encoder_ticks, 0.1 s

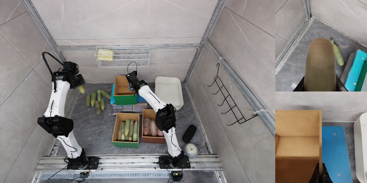R joints 33 125 122 -46 22 22, 514 -51 218, 70 1 -71, 3 -100 1, 4. L joints 3 110 127 -71 -11 -26, 466 359 312, 56 22 -80, 50 -86 11, 40. Camera -109 -72 913, 63 1 -78, -1 -100 -2
2419,3474,3433,1524,2298,2301,4,2078,3303,3491,1235,1919,1755,40

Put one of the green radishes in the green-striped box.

2424,3473,3414,1562,2298,2300,0,2078,3303,3492,1234,1919,1755,33
